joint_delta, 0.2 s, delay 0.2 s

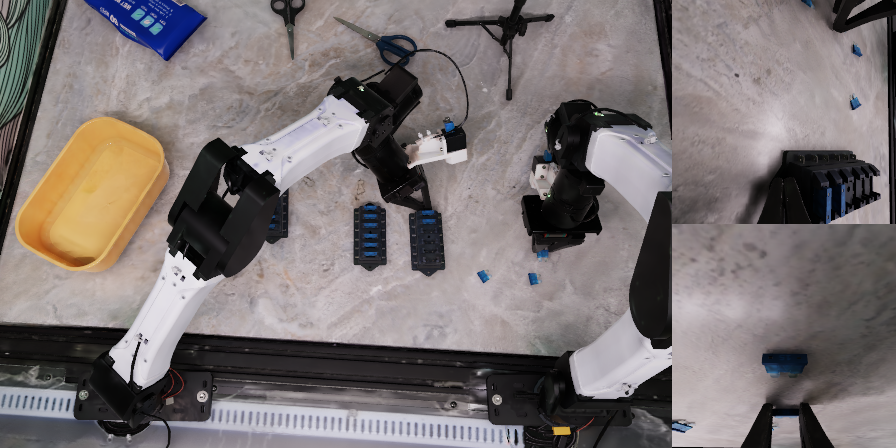R joints 0 104 60 -63 0 -1, 232 -305 15, -28 -1 -96, 1 -100 0, 17. L joints -41 145 117 -57 46 28, 296 -120 19, -42 -58 -70, -81 -11 57, 0. Camera -2 -5 845, 31 3 -95, 1 -100 -3

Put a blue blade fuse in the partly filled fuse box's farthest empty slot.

R578242405556505579485 L502515491494460501500
